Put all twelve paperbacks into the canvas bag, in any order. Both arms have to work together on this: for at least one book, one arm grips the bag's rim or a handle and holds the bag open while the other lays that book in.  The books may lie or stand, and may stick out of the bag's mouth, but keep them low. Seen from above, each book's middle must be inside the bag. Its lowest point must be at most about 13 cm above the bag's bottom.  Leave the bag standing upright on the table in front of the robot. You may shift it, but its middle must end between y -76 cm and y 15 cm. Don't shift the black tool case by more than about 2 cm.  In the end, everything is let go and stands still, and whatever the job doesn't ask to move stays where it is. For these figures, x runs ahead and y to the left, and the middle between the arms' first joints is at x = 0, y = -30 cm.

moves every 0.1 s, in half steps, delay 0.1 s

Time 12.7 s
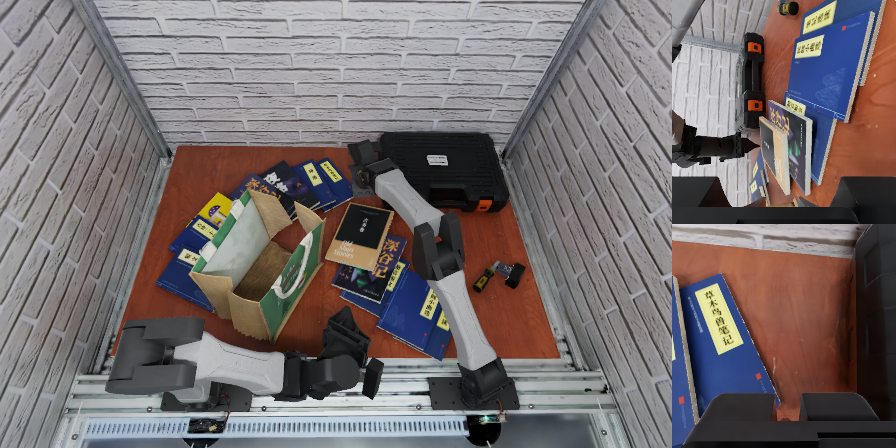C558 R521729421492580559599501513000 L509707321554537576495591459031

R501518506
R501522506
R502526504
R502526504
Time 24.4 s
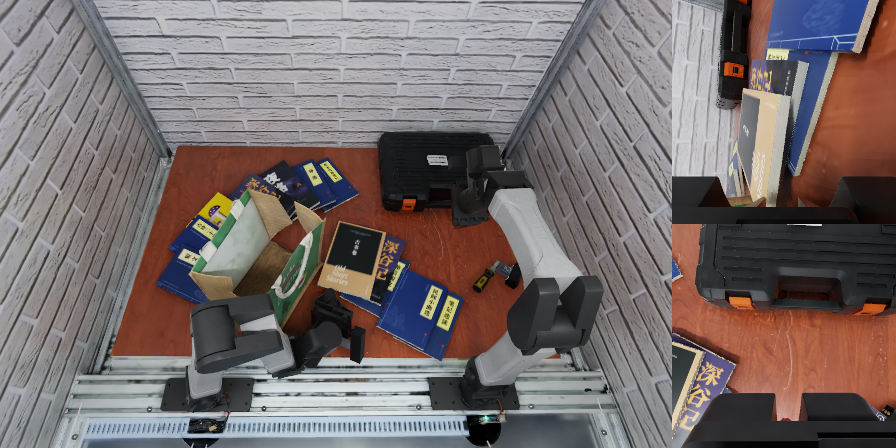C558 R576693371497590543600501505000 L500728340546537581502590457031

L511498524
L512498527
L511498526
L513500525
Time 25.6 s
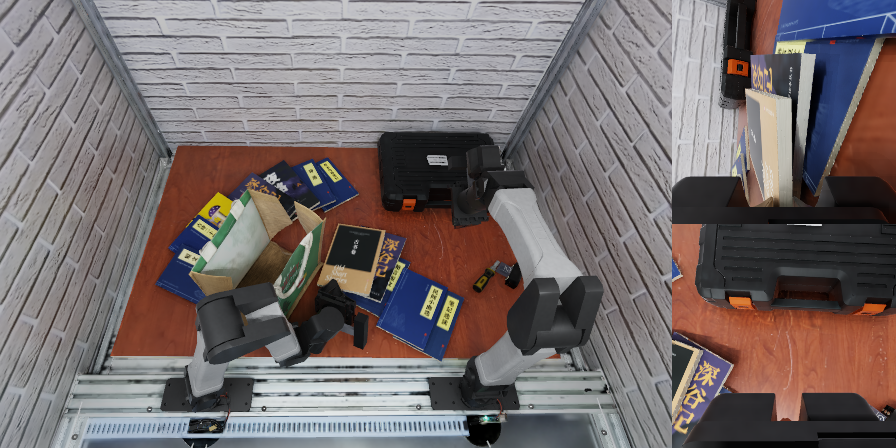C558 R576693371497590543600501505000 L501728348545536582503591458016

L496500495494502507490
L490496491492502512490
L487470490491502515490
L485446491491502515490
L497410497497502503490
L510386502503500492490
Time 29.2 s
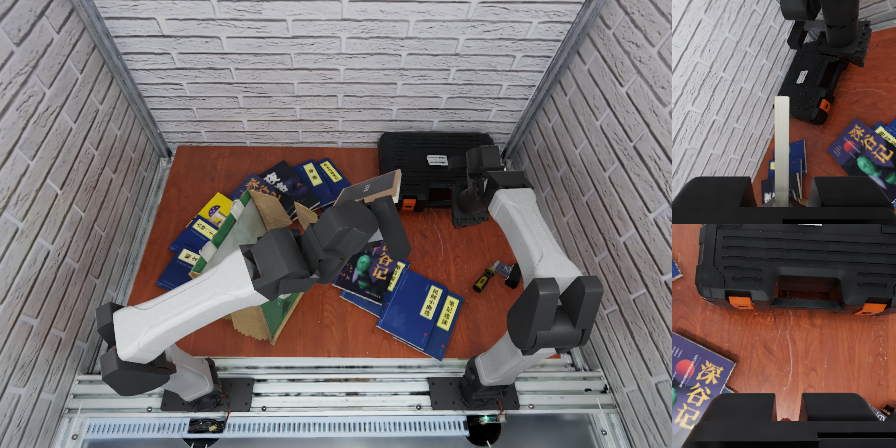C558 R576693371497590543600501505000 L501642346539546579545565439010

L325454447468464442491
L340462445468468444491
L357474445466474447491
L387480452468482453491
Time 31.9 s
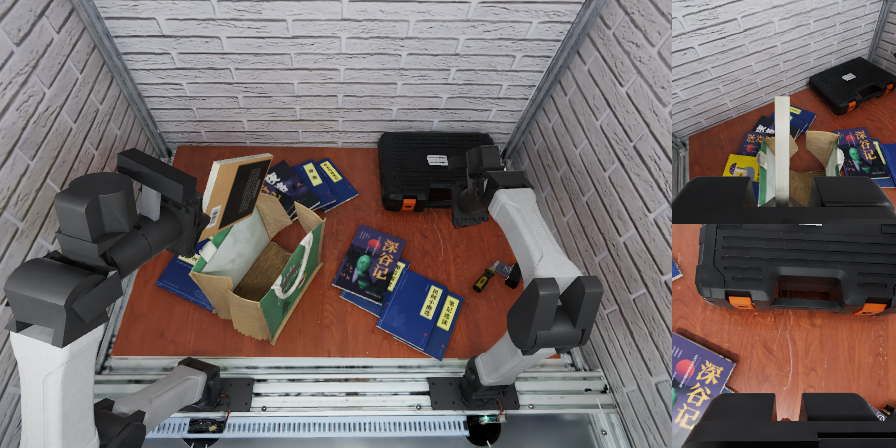C558 R576693371497590543600501505000 L446628334531547582590513459010

L475614463448490516491
L478640475435490522491
L480650485430492525491
L487648506429494523491
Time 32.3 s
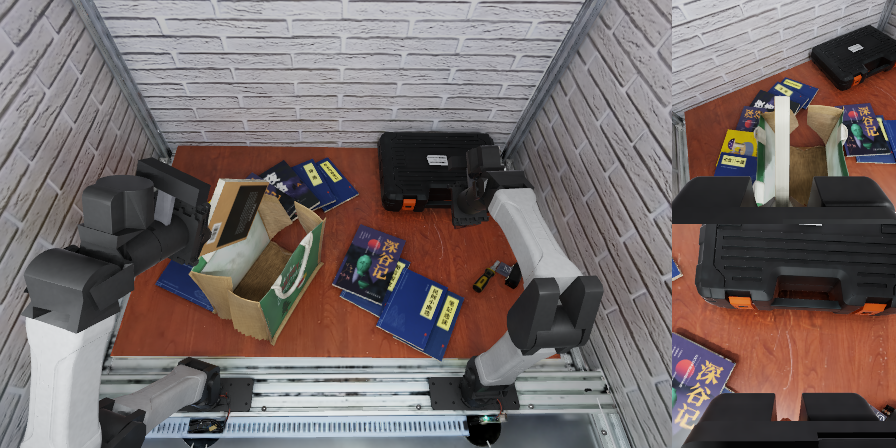C558 R576693371497590543600501505000 L444642332525565572590511459010

L490646517431496522491
L494640527436500518491
L495628524443502514491
L496612521454502510491
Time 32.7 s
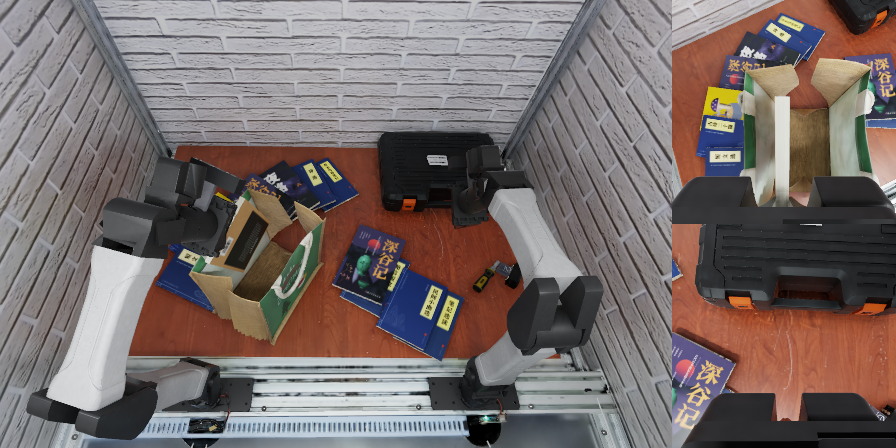C558 R576693371497590543600501505000 L444665341515588545590507457010

L500600524460504505491
L498592516464504503491
L497588508465502500491
L488572479470502500491
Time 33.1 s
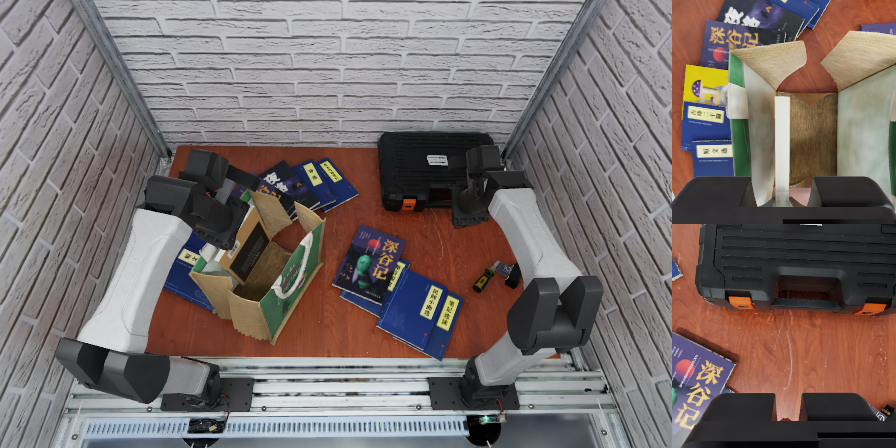C558 R576693371497590543600501505000 L444678347513593534590503456010

L481558454471502500491
L479538437476502500491
L480522430479502498491
L496508447484502494491
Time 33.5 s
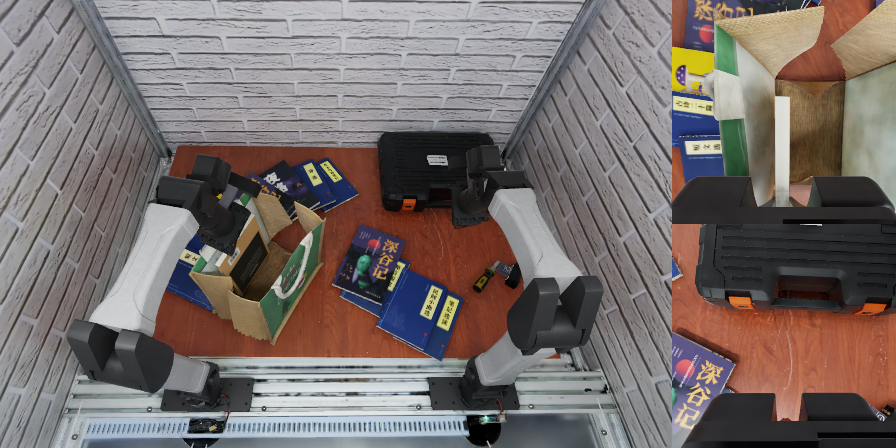C558 R576693371497590543600501505000 L441683345513595528590501456010

L509502465485500491491
L526508489479500487491
L535508511478500486491
L541510523477500484491
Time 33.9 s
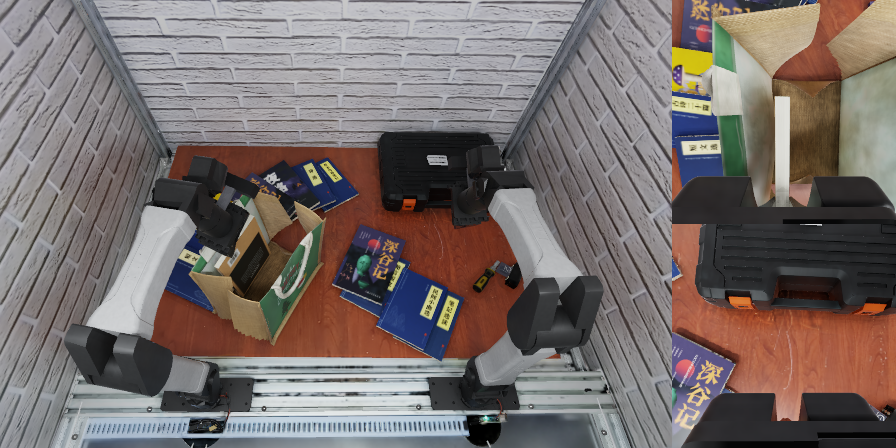C558 R576693371497590543600501505000 L443682347517595528590497456010

L540512521476500486491
L533508510479500487491
L528506499481500491491
L520504482483500492491
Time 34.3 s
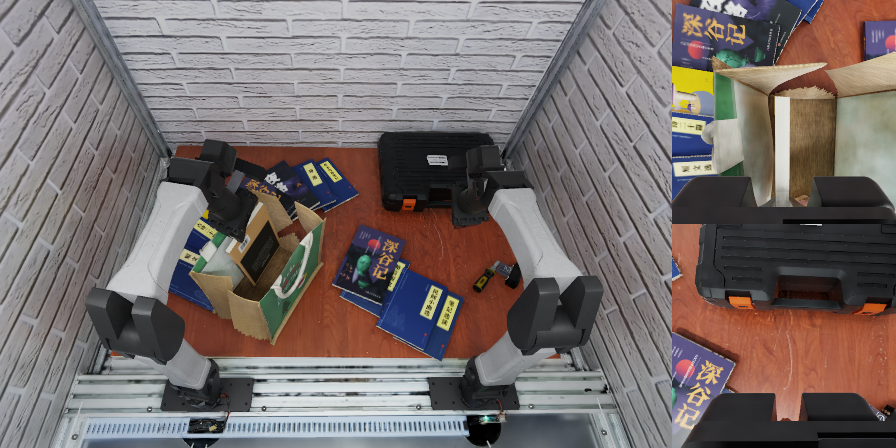C558 R576693371497590543600501505000 L447683355519595524590493456010

L518504477485500491491
L517506475485500491491
L517506475485500491491
L515504476486500493491
L515504476486500493491
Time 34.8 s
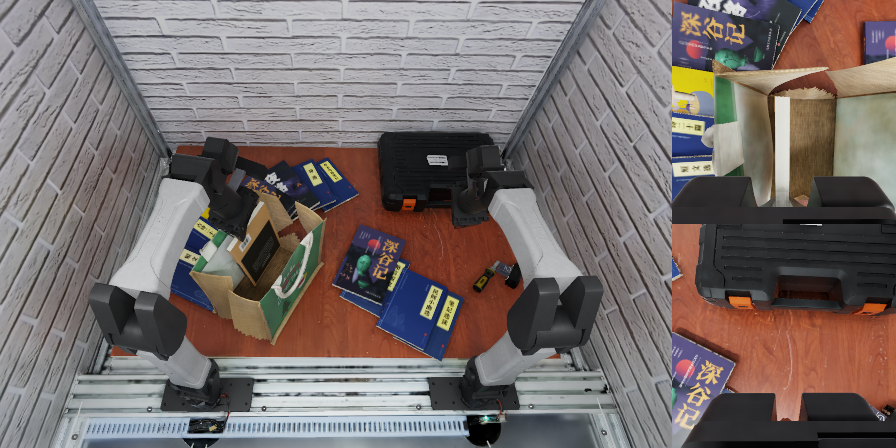C558 R576693371497590543600501505000 L447683355520595523590492457010

L514504476486500493491
L512506477489500494491
L508506479489502496491
L504506481490502498491
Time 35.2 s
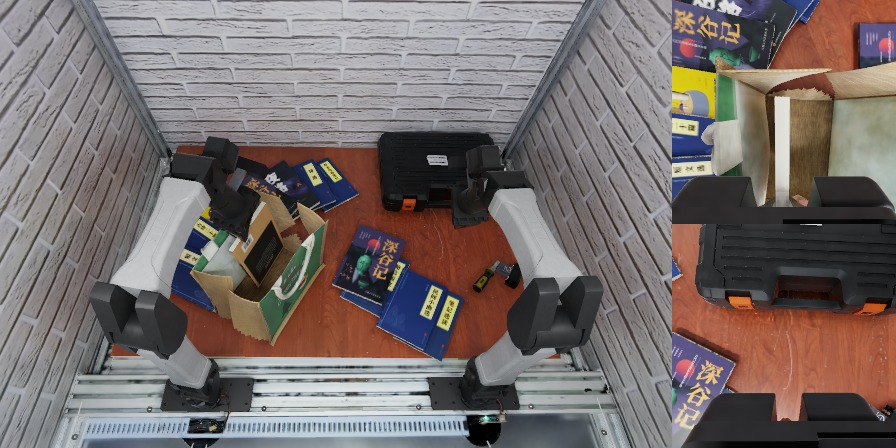C558 R576693371497590543600501505000 L449683355522595522590489457010

L501506482491502500491
L497506484492502501491
L497506484492502501491
L497506484492502501491
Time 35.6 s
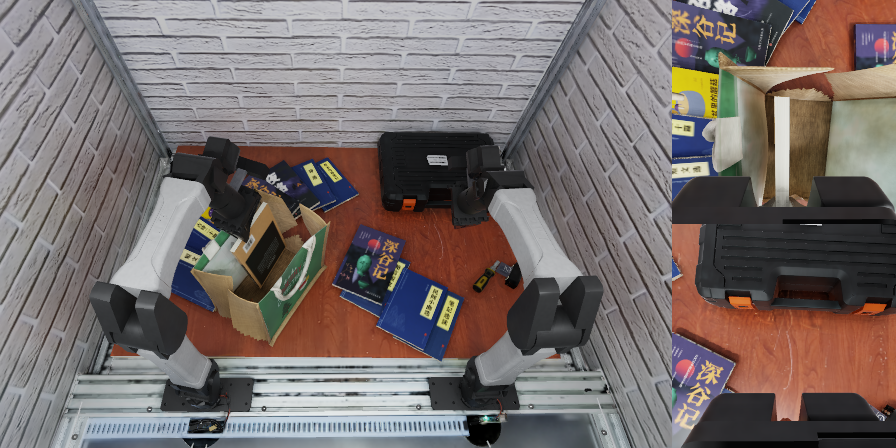C558 R576693371497590543600501505000 L450683353524595519589486457010

L497506488495500502491
L491502504
L489502514507498506491
L489500516509498505491
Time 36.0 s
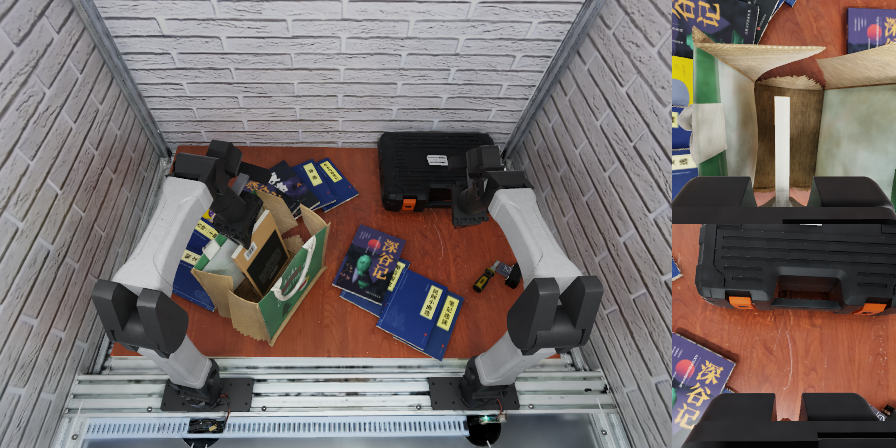C558 R576693371497590543600501505000 L450684350525596514589484457010

L489500516509498505491
L491498515509498505491
L494498511506498504491
L497496508
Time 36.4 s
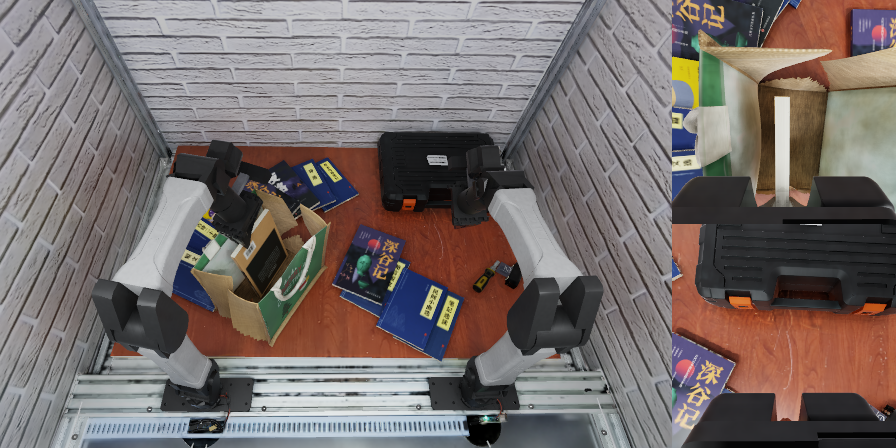C558 R576693371497590543600501505000 L450684352523596517589486457010

L497496503
L498496501
L500496500
L502496499
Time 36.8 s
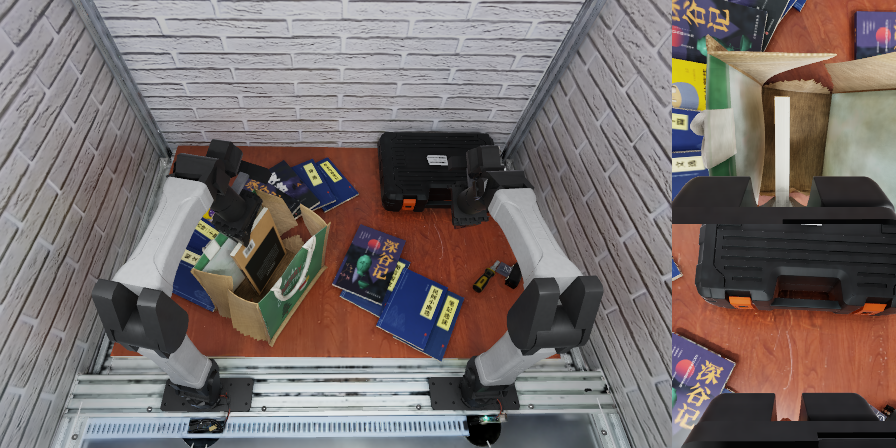C558 R576693371497590543600501505000 L449684352522596517589487457010

L502496499502500499514
L500496500502500499514
L495492498499502498513
L491490495
L490482493
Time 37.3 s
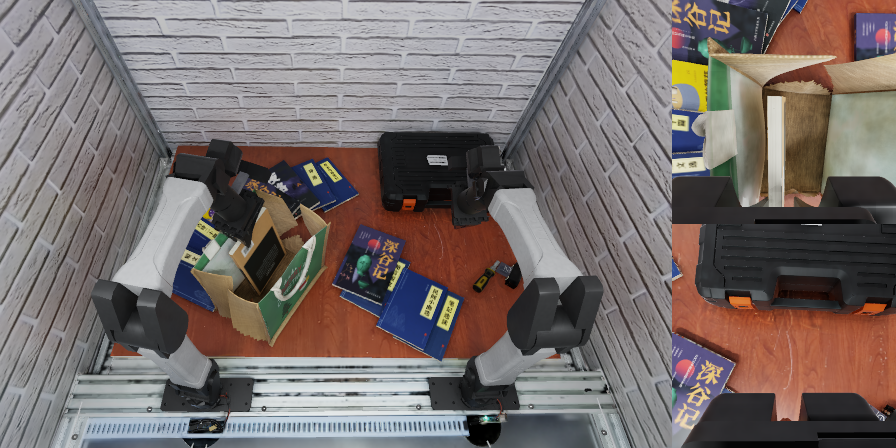C558 R576693371497590543600501505000 L449684353522596519589488456021

L489480490493500499500
L490458491501502497500
L490442493507502497500
L498422495527504497500
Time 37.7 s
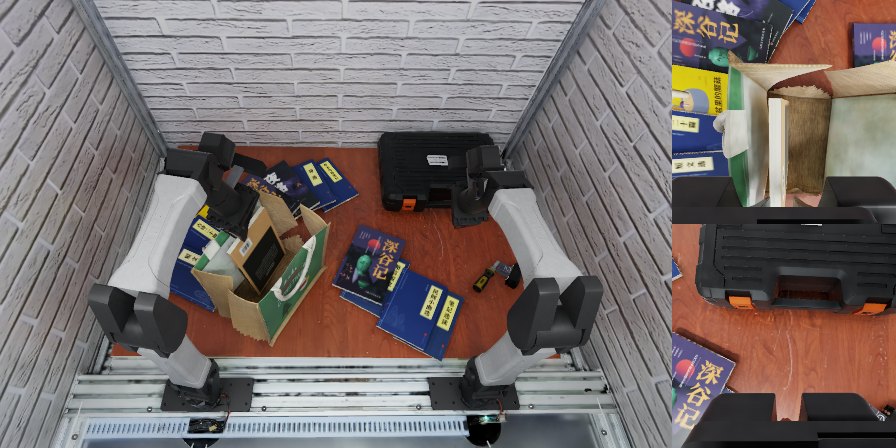C558 R576693371497590543600501505000 L448677354523594524589489456022

L503408492547504497500
L533416485558514503510
L561430490567522512510
L596472490560534521505
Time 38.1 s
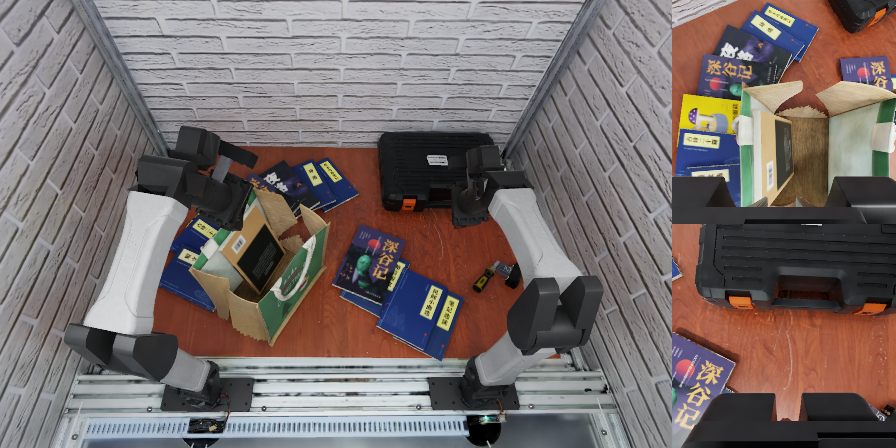C558 R576693371497590543600501505000 L452661351527583549585503448034

L611502499553534527500
L619516502552534529500
L622510503557534529500
L628502498562536527500
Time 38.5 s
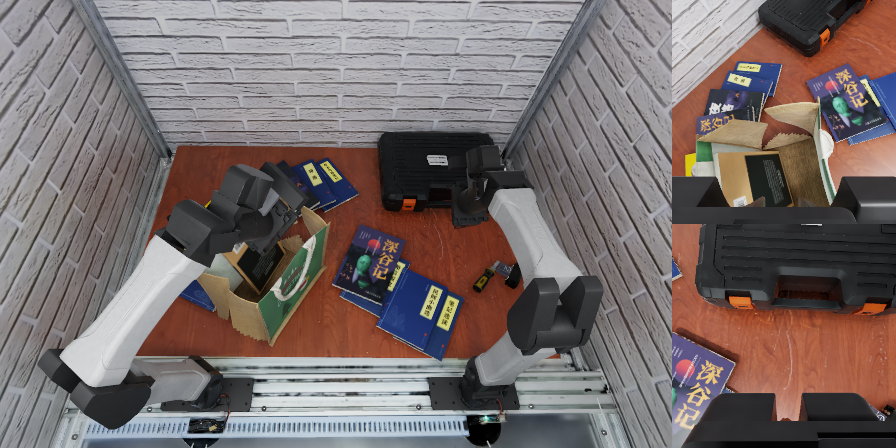C558 R576693371497590543600501505000 L474663345534573560565528430032

L629496495565536523500
L626514483566536521500
L624532473565536517500
L615564458563536518500
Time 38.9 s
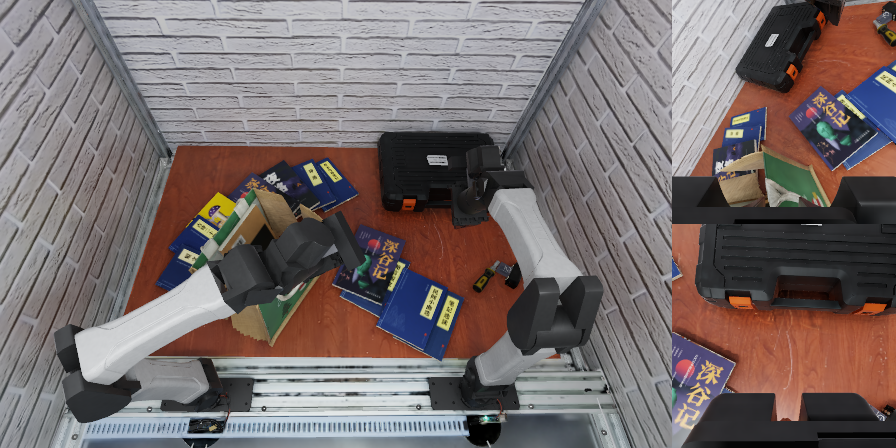C558 R576693371497590543600501505000 L497667337545557568540555427032

L611576449562536516500
L609584440561536514500
L612588437560536513500
L611596435558536513500
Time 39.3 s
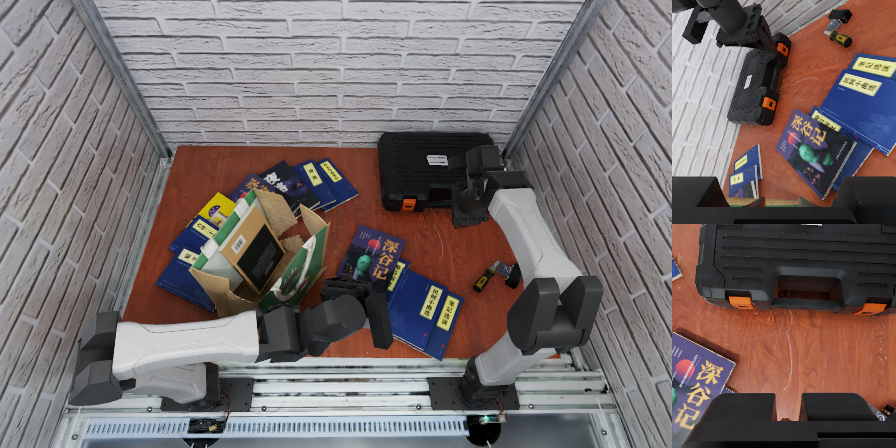C558 R576693371497590543600501505000 L514684324558544569515577438032

L606600433556538517500
L592602441549534516500
L581600451543532514500
L557602475531520510500
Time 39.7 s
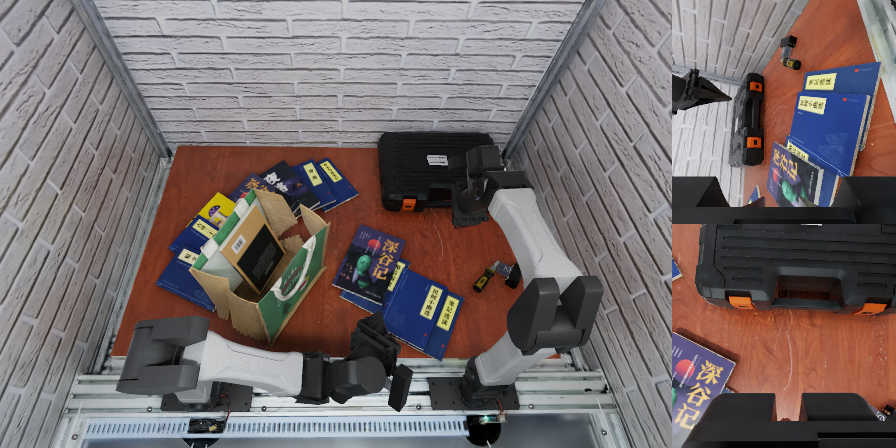C558 R576693371497590543600501505000 L531707311568536563490590458032

L535604495520512511500
L512586508511504510500
L499570512505500511500
L491544510504498509500
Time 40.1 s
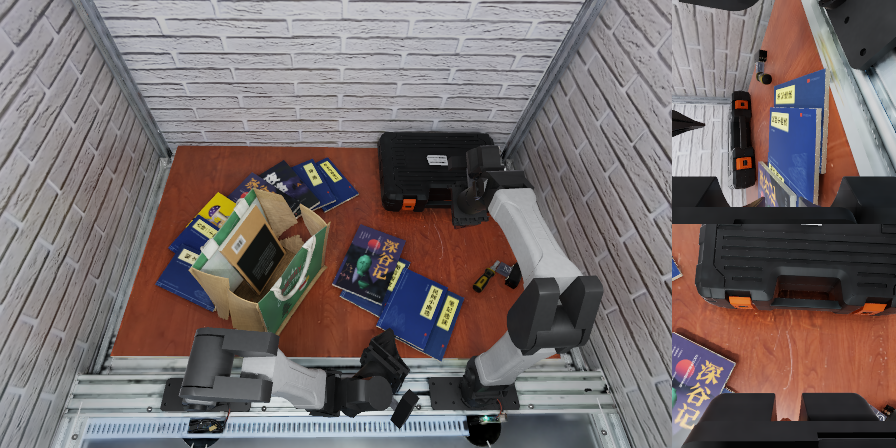C558 R576693371497590543600501505000 L534719311569536563485592464032

L491532509503498507500
L490526507501500508500
L490526507501500508500
L487528506502500510500
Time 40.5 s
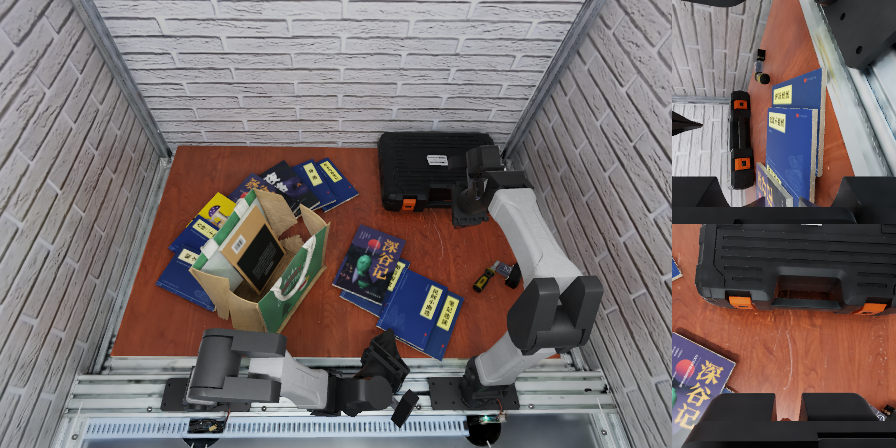C558 R576693371497590543600501505000 L535719311569535563486592464032

L487528506502500510500
L486528504502500510500
L490522502501500508500
L495510502
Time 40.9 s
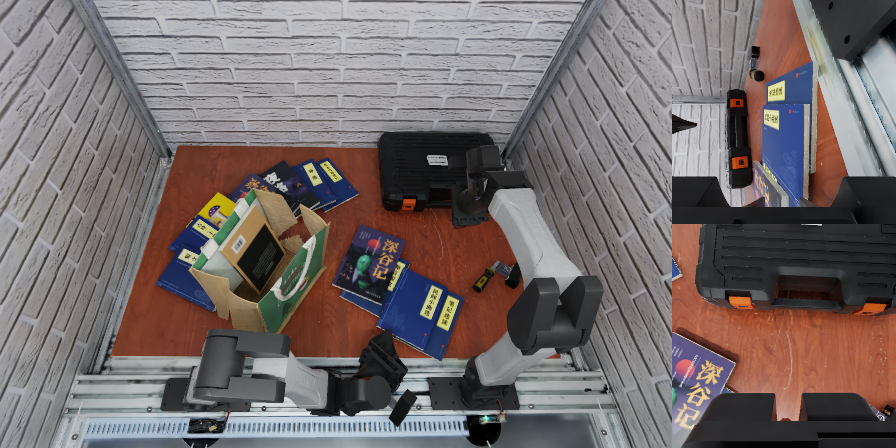C558 R576693371497590543600501505000 L533722311568538563482592465032

hold
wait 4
L503502501
L506508504
L506510504
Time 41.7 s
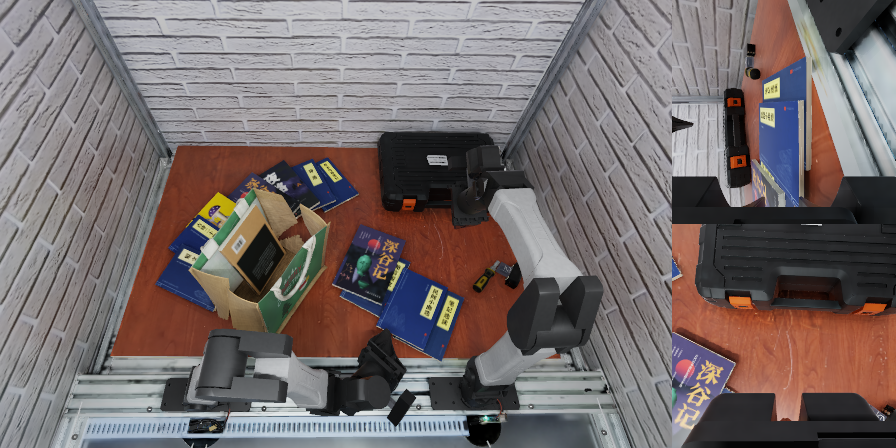C558 R576693371497590543600501505000 L533722312568537563482592465032

L507516506
L510514507
L511510506
L512510501
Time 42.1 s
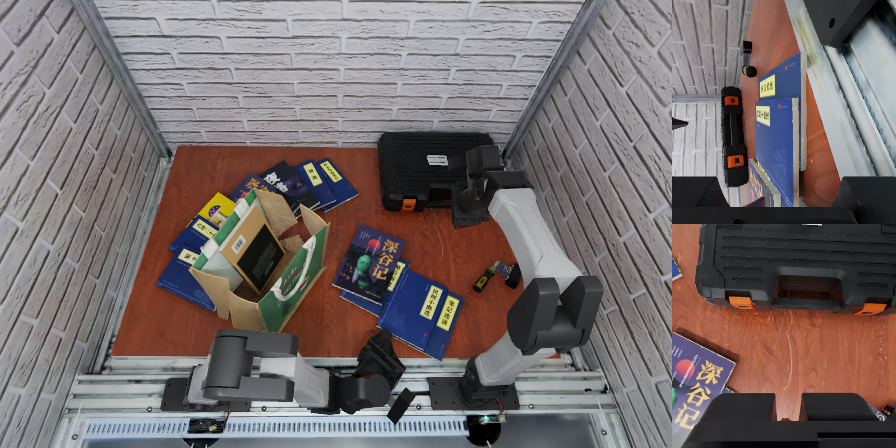C558 R576693371497590543600501505000 L533725313567538564481592465032

L513510499
L512514497
L512514497
L510514498
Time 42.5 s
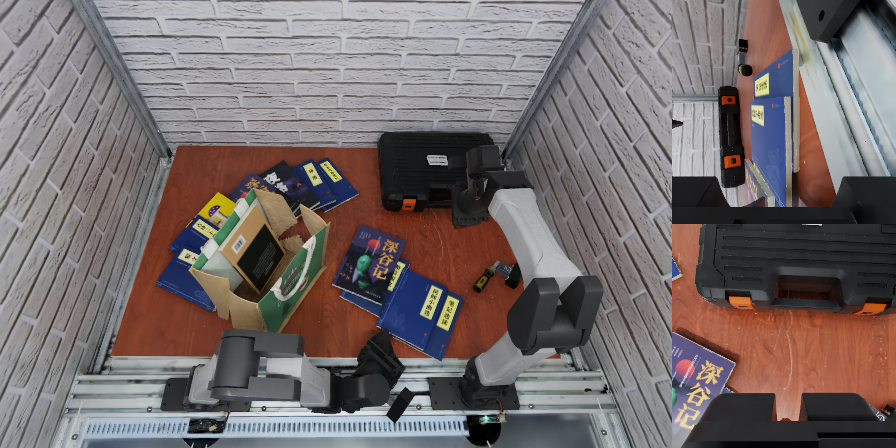C558 R576693371497590543600501505000 L533728313567538564480592465032

L512512497
L510512498
L508518499
L507524497
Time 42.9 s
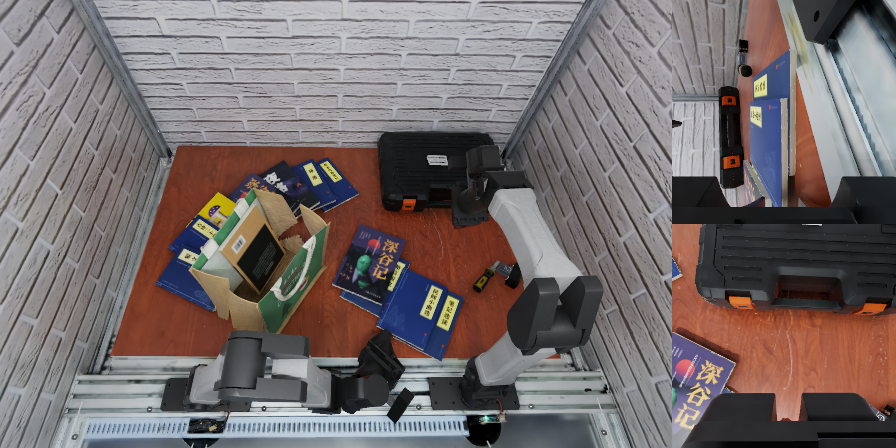C558 R576693371497590543600501505000 L534728314568536564483593466032

L500500500500500500500
L500500500
hold
hold
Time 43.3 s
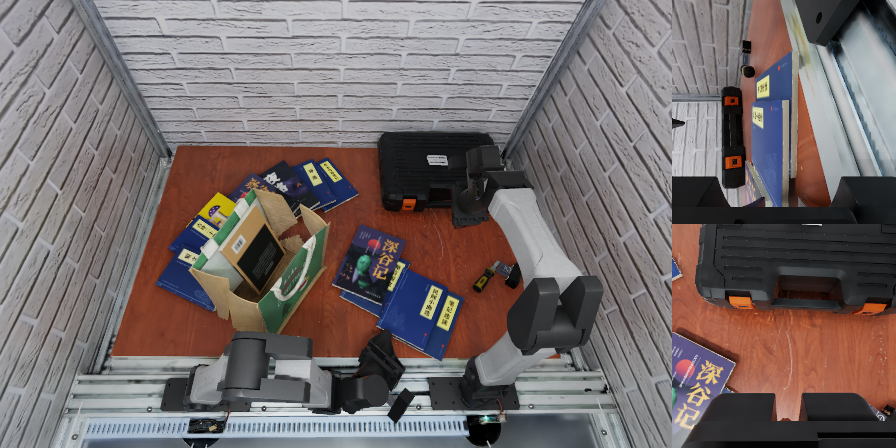C558 R576693371497590543600501505000 L534728314568535564484593467032

L504504505498502501500
L509506509
L514506516
L517506523
L518506525
L520506524
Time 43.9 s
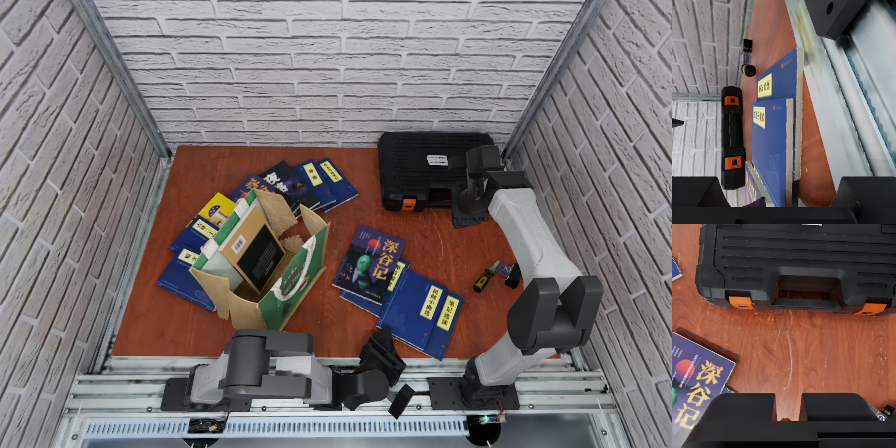C558 R576693371497590543600501505000 L535728317568535565485593466031

L517506519
L515506515
L512506508501502502469
L510506502501500502469
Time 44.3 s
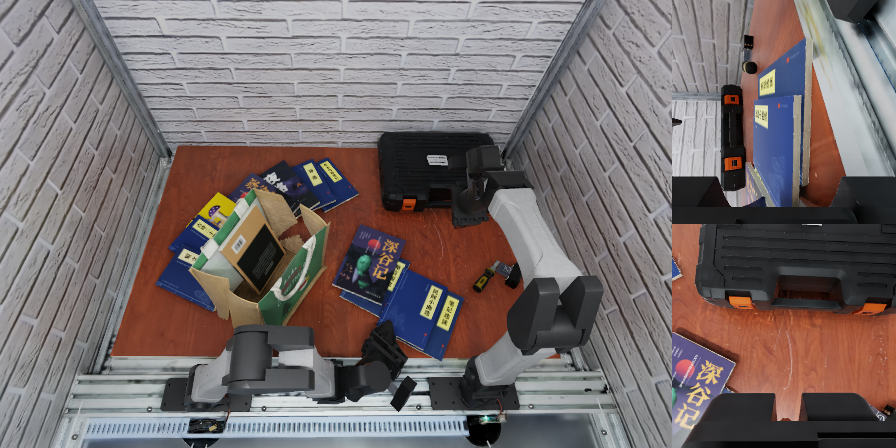C558 R576693371497590543600501505000 L536729320568536564484593466014

L511504500501500502482
L511500500500500500491
L511500500500500500491
L508500499500500500491
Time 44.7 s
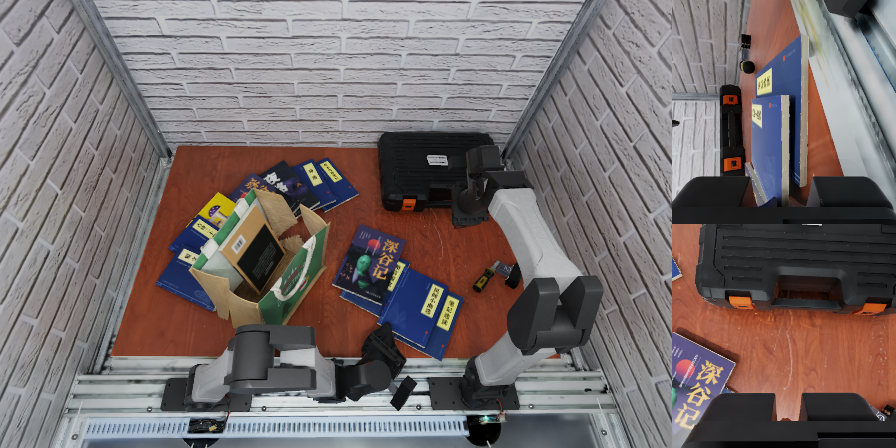C558 R576693371497590543600501505000 L536729320568535565483593467010

L501494497498500505491
L493488499499500512491
L490460498499500512491
L488432497499502512491
